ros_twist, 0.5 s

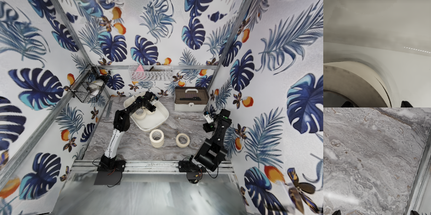R 256 -442 155, 38 1 -92, 29 -95 11, 64. L 516 20 62, 33 -31 -89, -70 -72 -1, 46. Camera -152 -79 891, 64 1 -77, 1 -100 0

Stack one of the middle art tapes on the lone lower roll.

right_twist: {linear: {x: 0.001, y: 0.001, z: 0.001}, angular: {x: 0.00, y: -0.01, z: -0.01}}
right_gripper: {position: 0.065}
left_twist: {linear: {x: -0.001, y: 0.000, z: 0.000}, angular: {x: 0.00, y: 0.00, z: 0.00}}
left_gripper: {position: 0.046}
